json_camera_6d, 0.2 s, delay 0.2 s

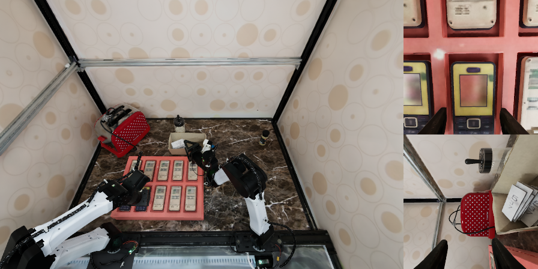R -79 57 926, -65 -58 49, 0 64 76, 56. L -278 295 817, 1 38 93, 100 1 -2, 61. Camera 885, 0 -64 -77
{"right": {"position": [-0.079, 0.057, 0.926], "rotation": [0.761, -0.495, 0.419, -0.003, 0.644, 0.765], "gripper": 0.056}, "left": {"position": [-0.278, 0.295, 0.817], "rotation": [0.017, -0.926, 0.378, 1.000, 0.012, -0.017], "gripper": 0.061}}

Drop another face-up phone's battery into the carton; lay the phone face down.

{"right": {"position": [-0.079, 0.057, 0.926], "rotation": [0.761, -0.495, 0.419, -0.003, 0.644, 0.765], "gripper": 0.056}, "left": {"position": [-0.278, 0.308, 0.832], "rotation": [0.009, -0.928, 0.373, 1.000, 0.008, -0.006], "gripper": 0.037}}
